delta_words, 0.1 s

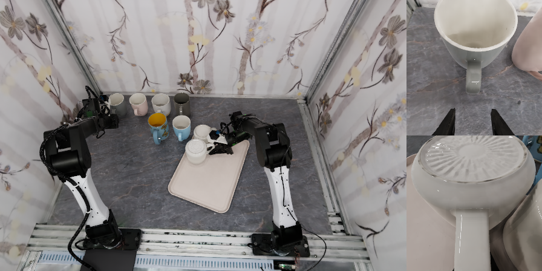R 33 898 526, -82 52 -24, -26 3 96, 15. L -435 852 672, 2 74 68, 100 -5 2, 40. Camera 921, 0 83 56, 100 0 0

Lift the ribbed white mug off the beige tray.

R left 6 up 29 near 3 tipaway 1 tipleft 3 close 15 L right 56 up 57 away 12 tipaway 10 ccw 7 tipright 7 open 1
